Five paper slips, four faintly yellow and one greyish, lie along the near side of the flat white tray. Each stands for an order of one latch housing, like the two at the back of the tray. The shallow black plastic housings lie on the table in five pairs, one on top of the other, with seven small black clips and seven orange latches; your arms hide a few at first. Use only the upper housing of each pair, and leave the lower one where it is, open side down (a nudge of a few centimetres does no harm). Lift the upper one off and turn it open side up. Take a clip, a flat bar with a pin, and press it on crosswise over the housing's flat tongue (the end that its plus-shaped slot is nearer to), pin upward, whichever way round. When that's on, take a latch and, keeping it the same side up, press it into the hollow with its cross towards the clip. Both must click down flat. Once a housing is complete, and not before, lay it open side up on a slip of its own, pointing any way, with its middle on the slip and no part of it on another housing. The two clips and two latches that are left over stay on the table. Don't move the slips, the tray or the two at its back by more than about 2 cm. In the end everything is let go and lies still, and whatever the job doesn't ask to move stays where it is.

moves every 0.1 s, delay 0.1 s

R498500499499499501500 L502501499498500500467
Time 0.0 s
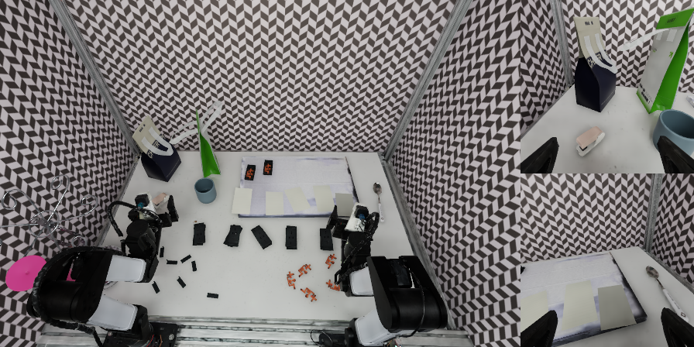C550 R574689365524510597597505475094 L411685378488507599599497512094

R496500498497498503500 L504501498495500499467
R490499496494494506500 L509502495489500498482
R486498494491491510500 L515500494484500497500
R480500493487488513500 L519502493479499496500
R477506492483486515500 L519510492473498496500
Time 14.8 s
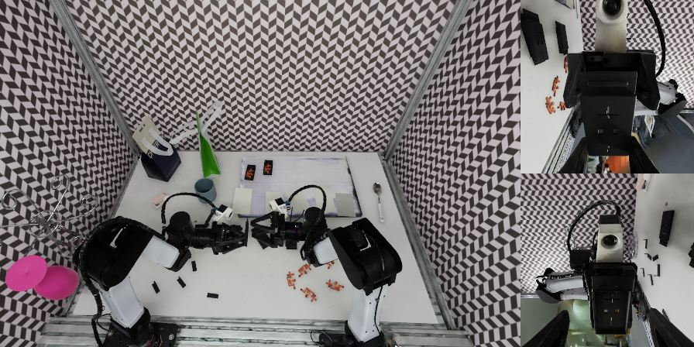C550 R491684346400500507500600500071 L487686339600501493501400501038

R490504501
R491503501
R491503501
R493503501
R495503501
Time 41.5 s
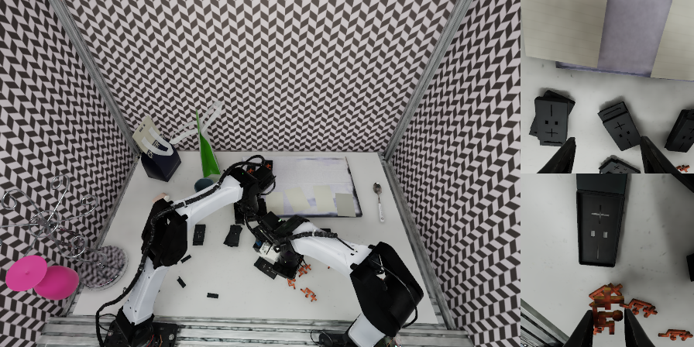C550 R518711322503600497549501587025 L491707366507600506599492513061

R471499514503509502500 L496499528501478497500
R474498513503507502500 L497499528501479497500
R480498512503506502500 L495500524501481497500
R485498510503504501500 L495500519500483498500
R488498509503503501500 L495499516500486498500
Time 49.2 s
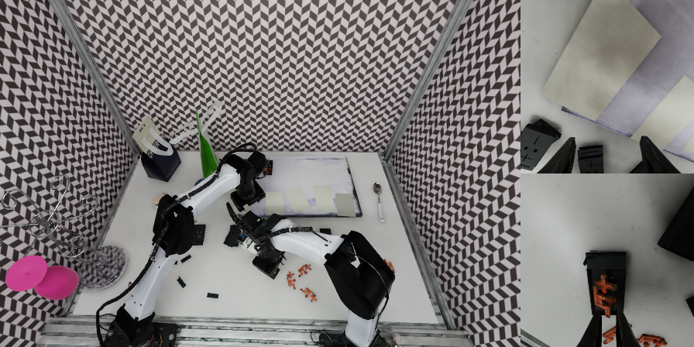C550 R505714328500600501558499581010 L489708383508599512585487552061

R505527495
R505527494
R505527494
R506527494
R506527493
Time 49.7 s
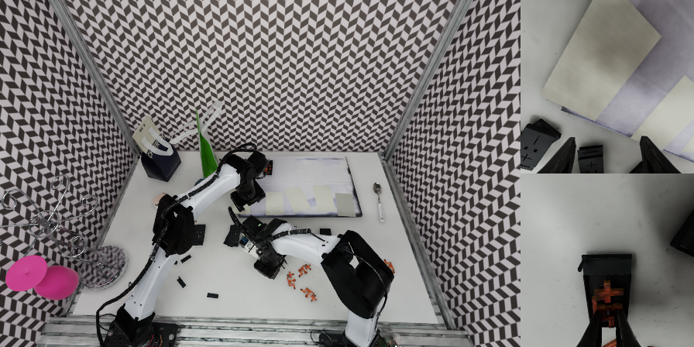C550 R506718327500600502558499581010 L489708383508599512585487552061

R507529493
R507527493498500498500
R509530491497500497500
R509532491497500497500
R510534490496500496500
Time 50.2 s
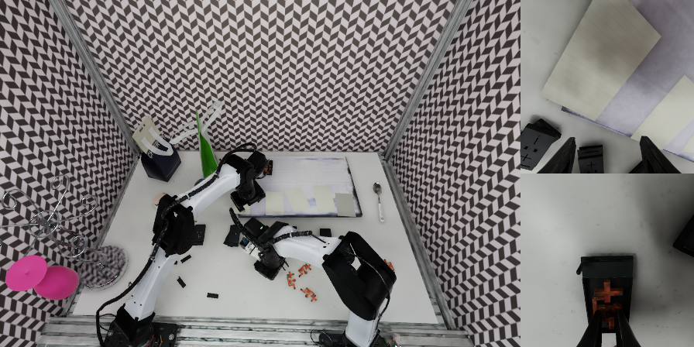C550 R506720327498600504558498581010 L489708383509599512585487552061

R510534490496500495500
R510534490495500495500
R510534490495500495500
R510534490495500495500
R510534490495500495500
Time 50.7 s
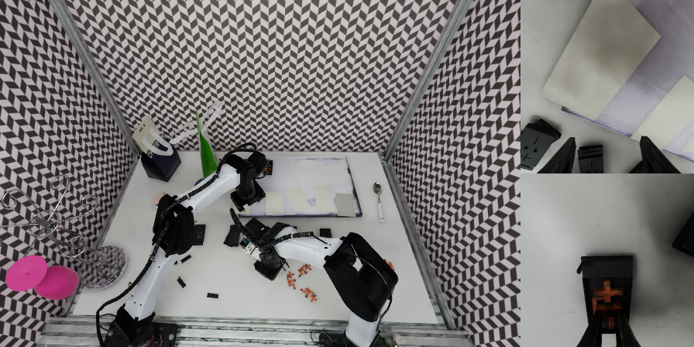C550 R506720327497600505558498581010 L489708383509599512585487552061

R510534490495500494500
R510534490495500494500
R510534490495500494500
R509525492495500494500
R507517493495500495500
R505508494494500495500
R504500496495500495500
R502497498495500495500
R502496498496500496500
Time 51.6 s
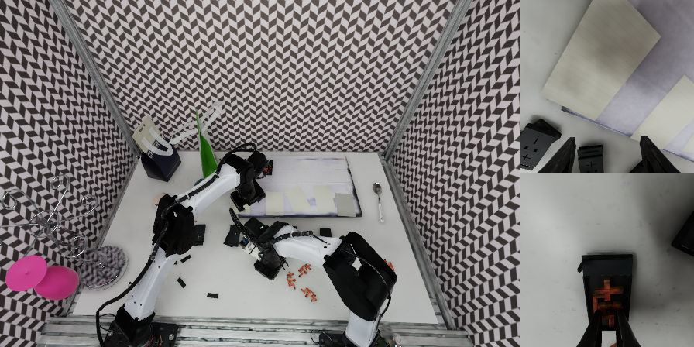C550 R506718327498600503558498581010 L489708383509599512585487552061

R501494499497500497500
R502493498497500496500
R500495500497500497500
R498498501498500498500
R500503500497500498540
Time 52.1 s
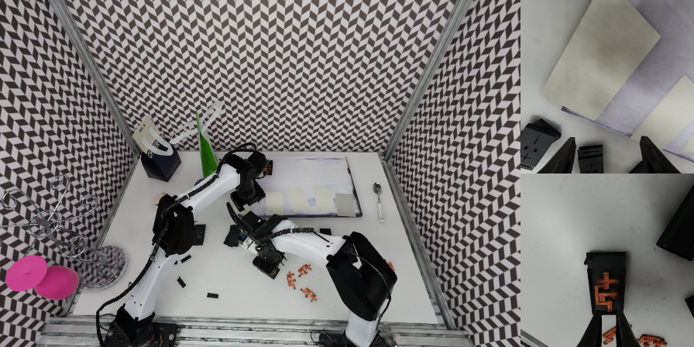C550 R505713328499600503558499581010 L489708383509599512585487552061

R501507498497500497540
R501508498497500497530
R501509499498500498510
R501509499498500498505
R501510499498500498500
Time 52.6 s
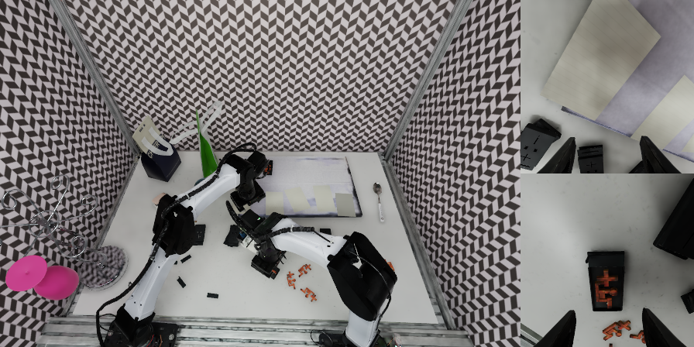C550 R505712328499600502558499581059 L489708383509599512585487552061

R501509499
R500506499
R499504500
R499504500
R499507500
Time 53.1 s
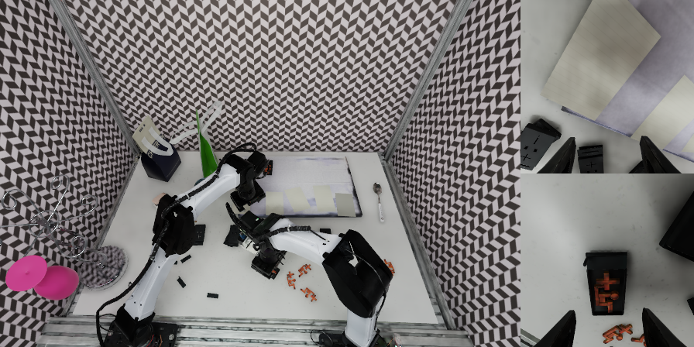C550 R505714328501600500558499582059 L489708383509599512585487552061

R500510500
R501513499
R502514498
R502512497
R502512498
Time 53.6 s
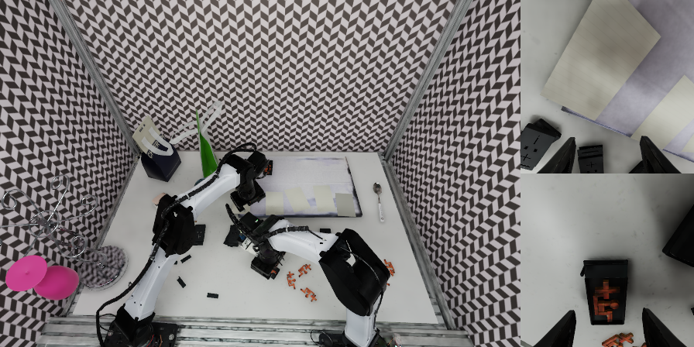C550 R505717328501600501558499582059 L489708383509599512585487552061

R502511498
R502511498
R502510498
R502508498
R502506497
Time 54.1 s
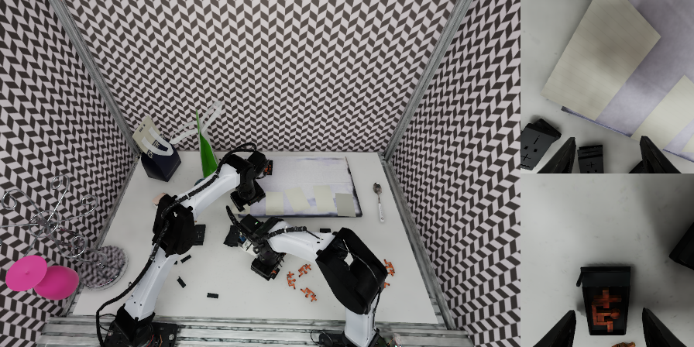C550 R504719328500600501558499582059 L489708383509599512585487552061

R503505497
R503505497
R503505497
R502504497
R501502498
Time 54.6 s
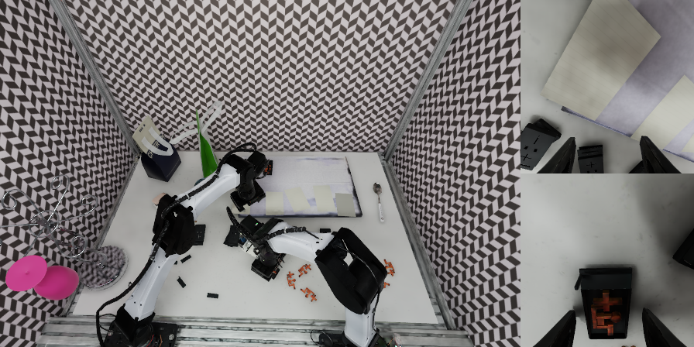C550 R505720328501600501558499582059 L489708383509599512585487552061

hold
hold
hold
R500500500500500500495
R500500500500500500495
R500500500500500500494
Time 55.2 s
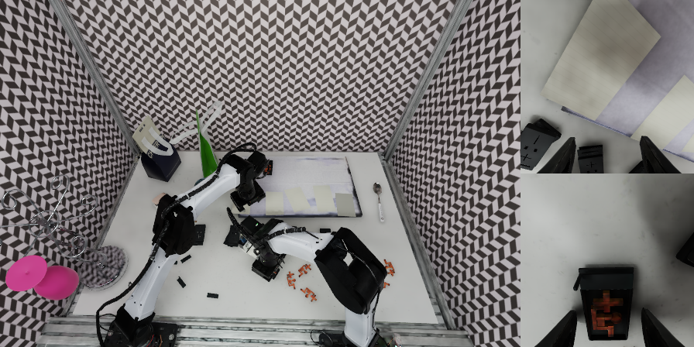C550 R505721328501600501558499582056 L489708383509599512585487552061

R500500500500500500494
R500500500500500500494
R500500500500500500494
R500500500500500500494
R500500500500500500494
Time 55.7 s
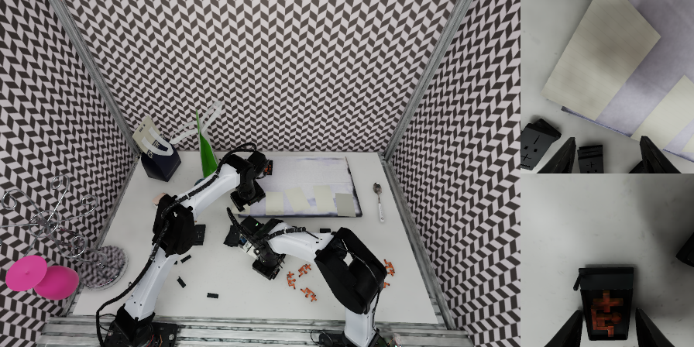C550 R505721328501600501558499582045 L489707383509599512585487552061

R500500500500500500494
R500500500500500500494
R500500500500500500494
R500500500500500500494
R501500500500500500495
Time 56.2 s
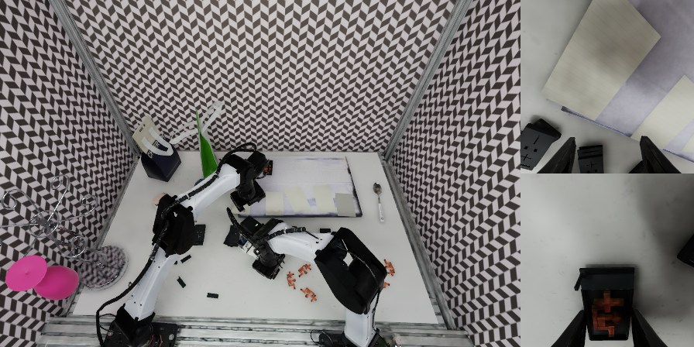C550 R505721327501600500558499582038 L489707383509599512585487552061

R500500500500500500507
R500496500
R500491500
R500479500
R500466500
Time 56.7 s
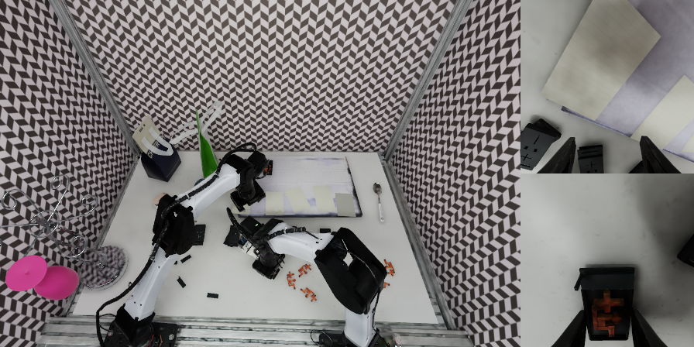C550 R505721327501600500558499582038 L489707383509599512585487552061

R503455504500502500500
R505447507501503501500
R516452513502507501500
R526462517501509501500
R536475523500513500500
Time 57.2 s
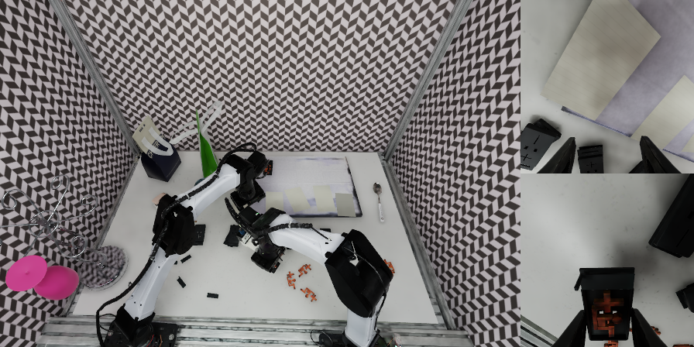C550 R506709329501600500560499580038 L489707383509599512585487552061

R538483527501514500500
R533486527502512501500
R532487528503511502500
R532487530503511502500
R534488532503512502500
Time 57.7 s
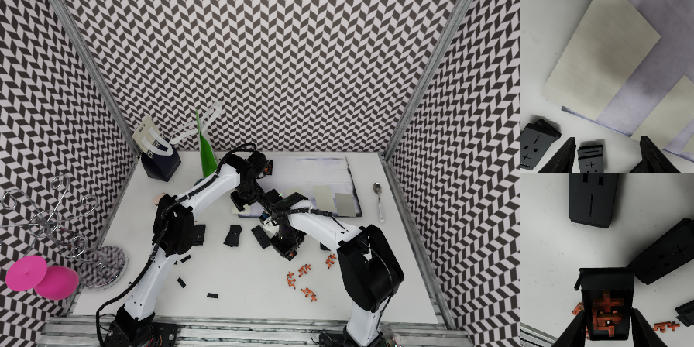C550 R521707338503600497575500566038 L489707383509599512585487552061

R525488525503508502500
R524491524502508501500
R527494525501509501500
R531495530501511501500
R527495525501509501500
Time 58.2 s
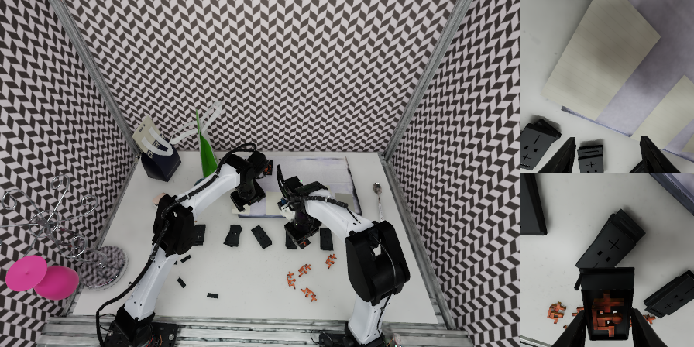C550 R533706348501600499585499553038 L489707383509599512585487552061

R527495524501509500500
R528495525501509500500
R532495529501511500500
R528496524500509500500
R529496523500510500500
